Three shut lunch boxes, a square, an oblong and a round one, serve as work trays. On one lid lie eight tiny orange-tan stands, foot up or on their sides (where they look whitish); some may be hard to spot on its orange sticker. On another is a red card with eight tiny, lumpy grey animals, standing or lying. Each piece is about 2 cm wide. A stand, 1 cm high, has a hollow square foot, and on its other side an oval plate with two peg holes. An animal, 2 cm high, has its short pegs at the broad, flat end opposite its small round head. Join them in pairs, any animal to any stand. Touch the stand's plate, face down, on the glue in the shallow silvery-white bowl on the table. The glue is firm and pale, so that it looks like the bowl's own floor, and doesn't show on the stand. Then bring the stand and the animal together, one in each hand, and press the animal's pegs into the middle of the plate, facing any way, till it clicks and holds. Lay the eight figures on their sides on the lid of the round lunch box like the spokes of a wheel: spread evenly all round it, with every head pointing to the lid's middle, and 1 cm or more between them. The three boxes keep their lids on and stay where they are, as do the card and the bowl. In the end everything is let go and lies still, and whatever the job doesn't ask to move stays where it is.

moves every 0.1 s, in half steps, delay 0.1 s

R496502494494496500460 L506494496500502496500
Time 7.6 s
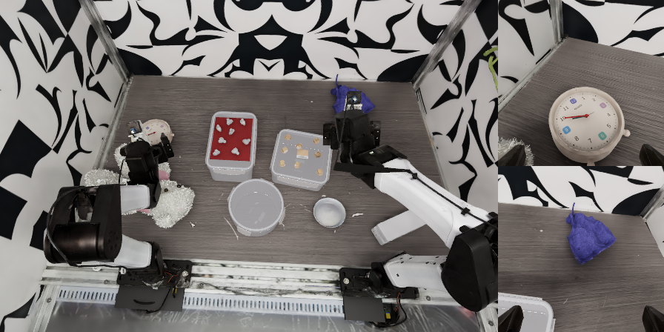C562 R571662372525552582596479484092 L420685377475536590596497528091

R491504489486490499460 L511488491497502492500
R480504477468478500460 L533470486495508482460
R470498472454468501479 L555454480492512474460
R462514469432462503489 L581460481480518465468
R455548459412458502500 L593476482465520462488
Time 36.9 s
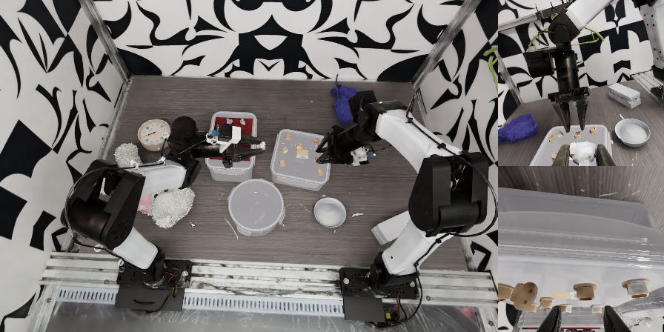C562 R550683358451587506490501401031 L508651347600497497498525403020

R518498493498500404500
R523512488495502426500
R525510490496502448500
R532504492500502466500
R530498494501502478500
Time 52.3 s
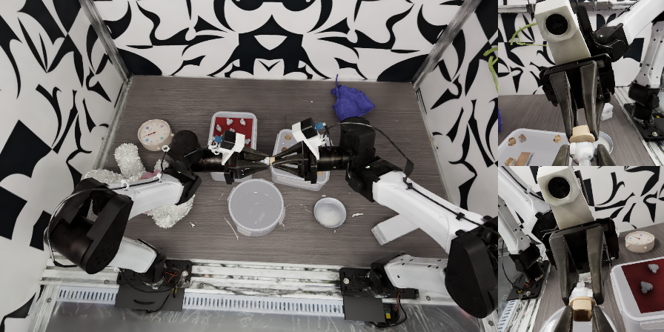C562 R514648334401516505508522597013 L511649334600496493493503400020

R496496494 L506496496
R495496492 L506496494
R495496492 L506496494
R495498492 L505496492
R495498492 L505498492
R495498492 L503498492
R495498490 L505498492
R502498500500500500490 L498500498500500500490
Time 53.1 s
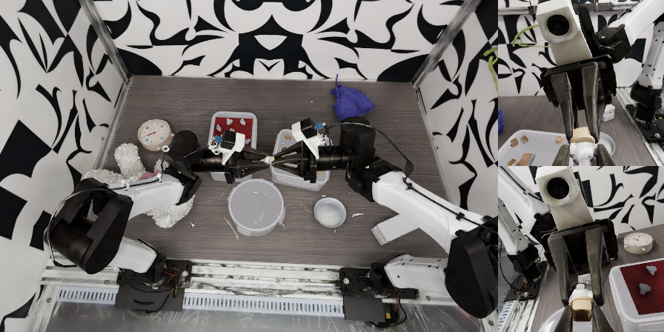C562 R514648335401516506509521597013 L511649335600495494494504400020

R509500509500504500490 L492504507498498502490
R509500507500504500521 L492504507
R507500508500504500521 L494504504
R506500506500504500517 L496504502
R506500506 L496502502
R508502505 L496502502
R508502505 L496502502
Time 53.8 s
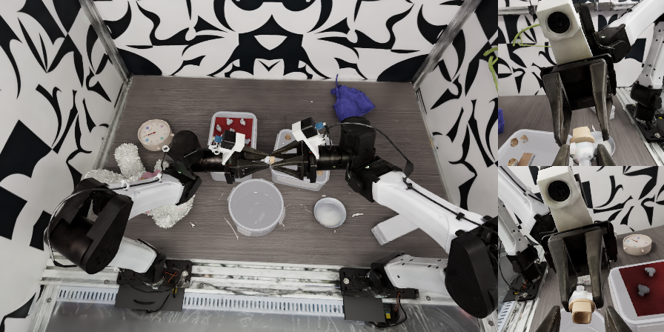C562 R513647335401515506509520597032 L511649335600496494494503400020

R510502503 L494502502
R512502501498504498500 L492500501
R520500501500506500500 L488500501500498500490
R528498496500508500500 L486500497500496500490
R536510500490516497500 L484514495500494504490
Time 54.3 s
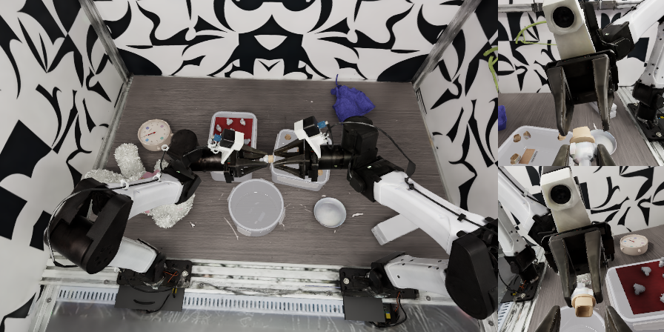C562 R515647336401515508511520597032 L510649336600496496496502400020

R540520505480522493500 L483530491499492508490
R543546519451538483500 L498574474495496522490
R546570531424550477500 L513608459492498537490
R547586541402562469500 L526634440495508550490
R548590551391570463500 L535648421498516560490
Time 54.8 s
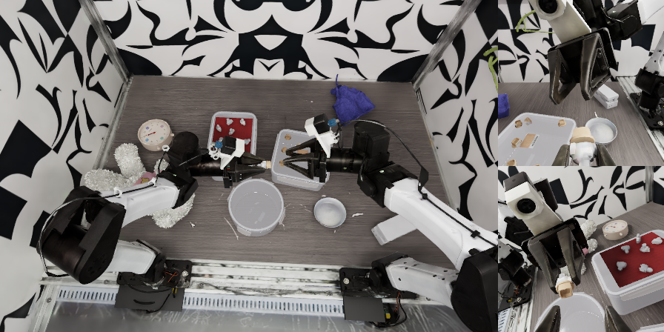C562 R522651339406525523531537587032 L510656333600506498498503400020

R550586555391574457500 L533640424502522560490
R552594553389576453500 L534618434506526554490
R557604544388578447500 L525590458503520540490
R558602534392578441500 L516574471498514530490
R558596528399576435500 L503554482495508520490
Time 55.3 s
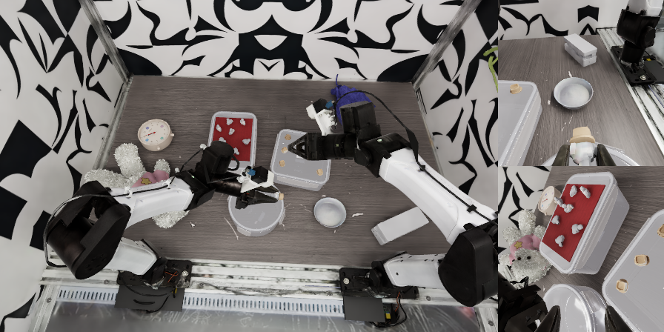C562 R529662353430563534572563530032 L517676322592535485483502401020

R562592524407576428500 L501536486497506512490
R564588522417572423500 L501524490497504508490
R567584520426568421500 L503518490496504504490
R555572518443556428500 L503516490496504504490
R545562517456544437500 L503516490496504504490
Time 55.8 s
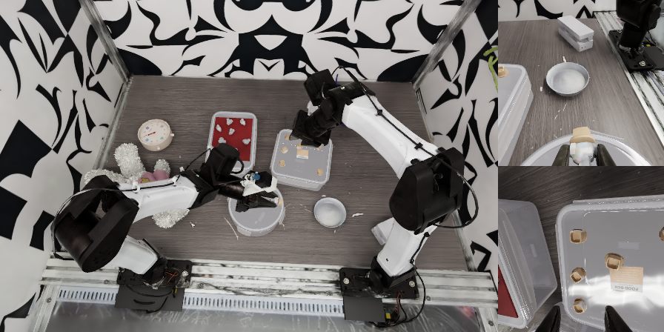C562 R535675368473595517590531470032 L517681321589541483482499402020

R534542502469528454500 L503512490
R527528490478518469500 L503510492
R526518474483510479500 L503508490
R520512475487504485500 L503508490
R515512479487500489500 L503508490
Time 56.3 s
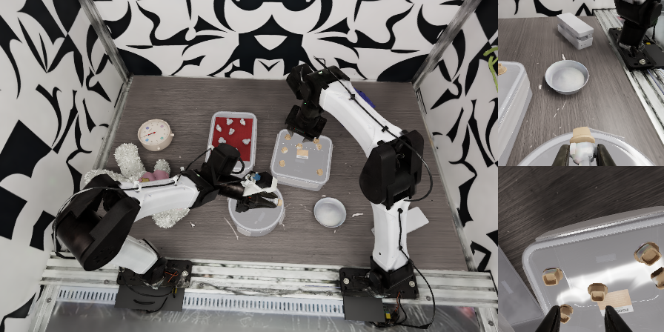C562 R537681373493599509588510453032 L517682321589542483482498402020

R511512481489500491500 L503508490
R509514481489500491500 L503508492
R509516481489498491500 L502506494
R507514483489498493500
R505508490494498494500
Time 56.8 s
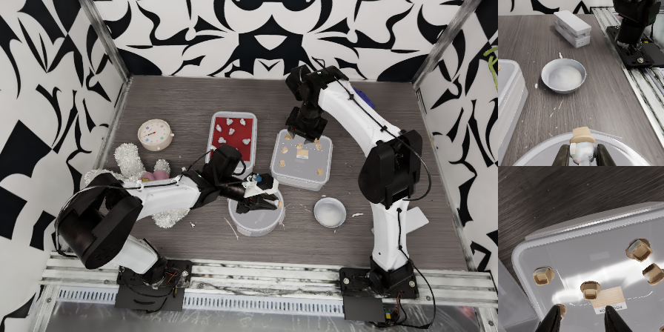C562 R538681371496600506588506453032 L517683320588543481481497402020

R504502494
hold
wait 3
R500502500500494500500 L502500500
R500504500498490500500 L502502500
R500516498496486498500 L502504500498500500490
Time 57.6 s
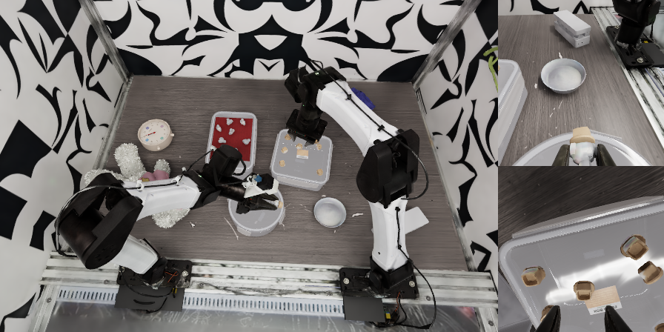C562 R539682370498600503588503453032 L517683320588543481480497402020

R498526498494484496500 L502504502
R498536498492486497500 L502504502
R498540498490490497500
R500530500494494496500
R500520500
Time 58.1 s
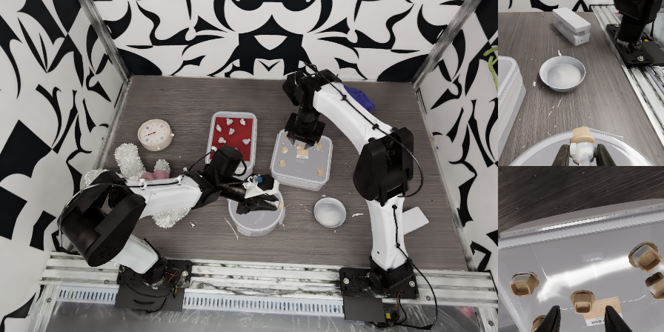C562 R539687370500600499591500459032 L517684320588543481480496402020

R500510500 L500498500498500500514
R498506500 L500498500498500500509
R498506500 L500500500498500500507
R498506500
R500506500
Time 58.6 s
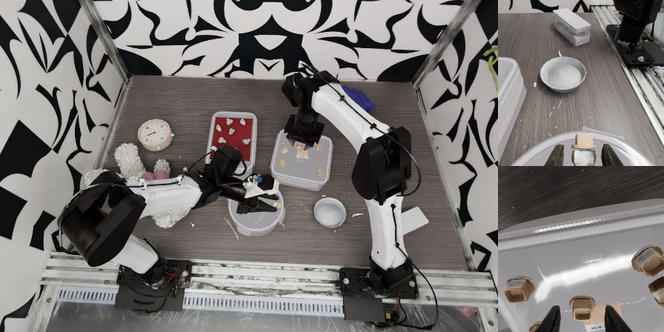C562 R539688369501600499592499460032 L517684320588543481480497402029

R500506502
R500506500
R500506500
R500506500
R500506500 L487496509506496504500
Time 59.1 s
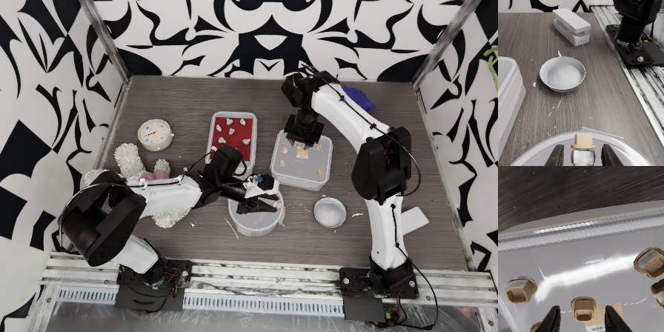C562 R539688370501600499592499461032 L517684320588543481480496402029

R502506498 L475492516515492507500
R502504498 L451484543532484522507
L431476573548476535507
R500496502 L419474602560478554505
R500496502 L411482614561484572500
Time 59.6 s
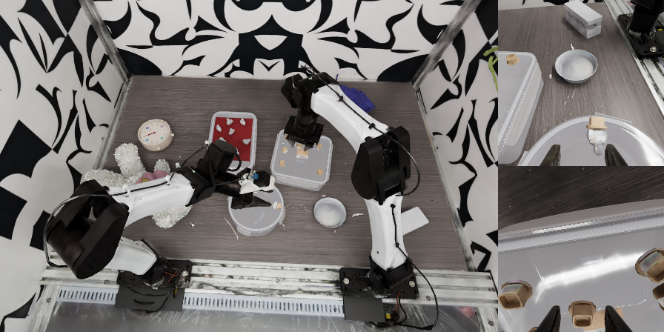C562 R539689369501600498592498461032 L512680326586551493486508401035

R500496502 L404492615552494589500
R500496502 L393502609543504601500
R500496502 L383512602532516614500
R500496502 L376512595522526621500
R500496502 L374504591514538621500
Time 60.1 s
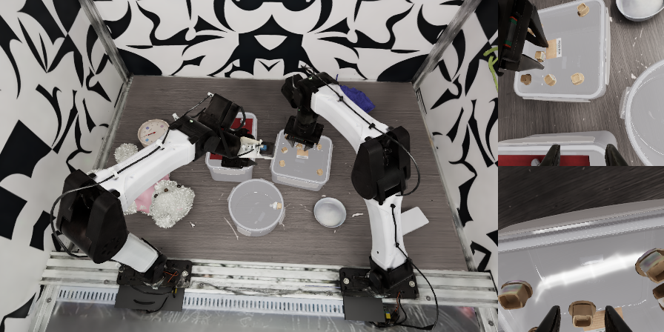C562 R539689369501600498592498461032 L503670353555581518478535409035

R500496502 L372494587508546622500
R500496502 L385510580499546608500
L401526573492542597500
L421542543485530573500
L437544520484520553500
